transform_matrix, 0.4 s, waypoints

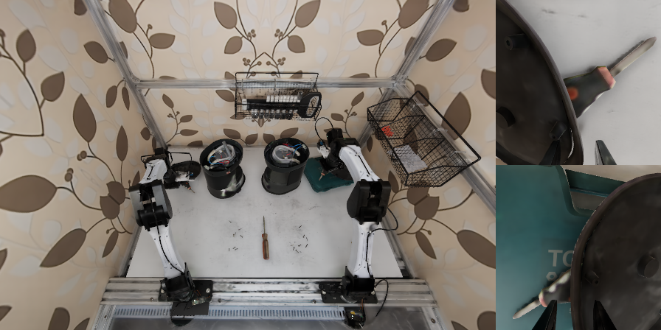R 510 -323 100, 26 -13 -96, 32 -92 21, 29. L 457 433 42, 22 -1 -98, -96 -15 -21, 29. Camera -97 55 909, 61 2 -79, 1 -100 -2
right matrix: 0.913 0.317 0.257 0.510 0.358 -0.924 -0.133 -0.323 0.196 0.214 -0.957 0.100; gripper: 0.029
left matrix: 0.149 -0.964 0.218 0.457 -0.988 -0.155 -0.008 0.433 0.042 -0.214 -0.976 0.042; gripper: 0.029

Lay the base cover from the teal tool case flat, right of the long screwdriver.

right matrix: 0.913 0.317 0.258 0.510 0.358 -0.924 -0.133 -0.323 0.196 0.214 -0.957 0.100; gripper: 0.000
left matrix: 0.149 -0.965 0.215 0.458 -0.988 -0.154 -0.008 0.433 0.041 -0.212 -0.976 0.042; gripper: 0.000
